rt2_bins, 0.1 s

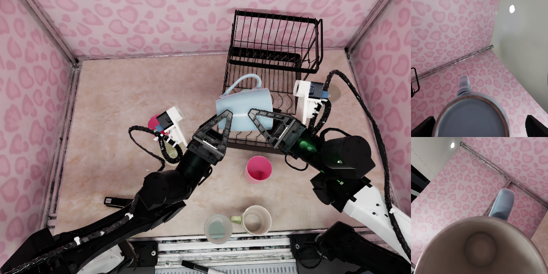R 264 -50 407, 48 83 29, 60 -7 -80, 82. L 259 3 406, 67 -56 48, -53 10 84, 90. Camera 27 52 860, 38 -1 -93, -4 -100 -1

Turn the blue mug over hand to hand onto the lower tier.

0 128 128 128 128 128 128 140 129 127 128 128 128 128 0
